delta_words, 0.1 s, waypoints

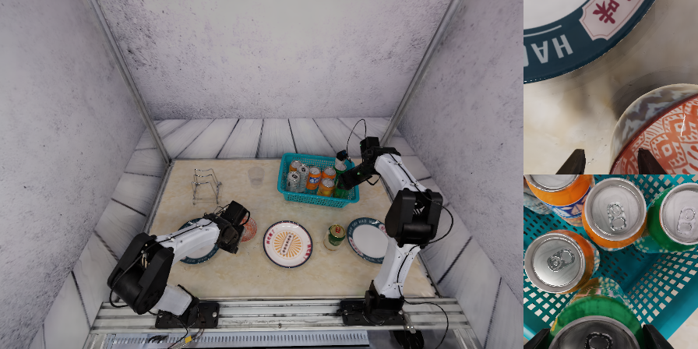R 351 724 598, -21 93 31, 86 3 51, 66. L -107 825 386, 12 96 27, 38 -29 88, 39. Camera 875, -1 75 67, 100 1 0

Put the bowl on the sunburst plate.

R up 60 tipaway 2 close 13 L left 2 tipaway 0 close 39
